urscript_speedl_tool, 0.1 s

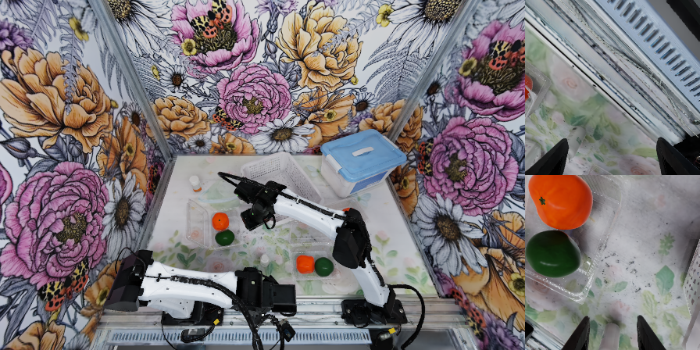R -39 767 394, -25 96 11, 81 15 56, 41. L 11 779 137, 16 98 14, -72 21 -66, 79. Camera 891, 0 77 64, 100 0 0

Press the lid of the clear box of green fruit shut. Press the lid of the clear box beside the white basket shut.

speedl(in_tool([0.003, 0.028, -0.010, 0.00, 0.00, 0.00]), a=5) # right
rq_move(150) # right
speedl(in_tool([0.000, 0.000, 0.000, 0.00, 0.00, 0.00]), a=5) # left
rq_move(38) # left
